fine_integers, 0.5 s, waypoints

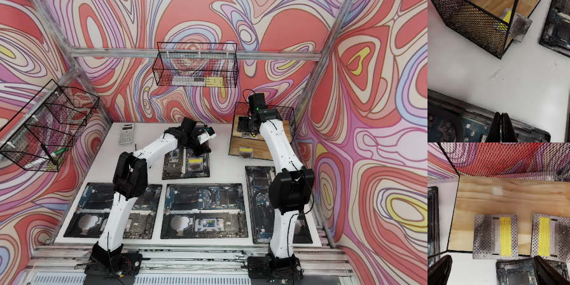R 516 -239 231, 60 -4 -80, -9 -100 -1, 93. L 489 -38 86, 19 -68 -71, -91 -40 14, 0. Camera -85 -71 846, 64 1 -77, 2 -100 1
51643,-23896,23074,29628,-1426,9853,9254,48922,-3841,8644,21349,-13056,7526,0

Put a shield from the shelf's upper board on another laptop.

52787,-23785,19926,29794,-1191,9091,9379,48924,-3842,8650,21348,-13056,7527,0
